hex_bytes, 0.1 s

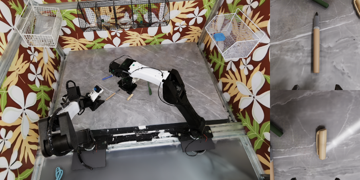R -63 772 447, -4 100 2, 78 4 -62, 42. L -236 805 407, 53 67 52, 69 1 -73, 37. Camera 857, -2 86 51, 100 2 0

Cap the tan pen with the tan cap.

80280A7FE7F68007FF87C800800800800800800970
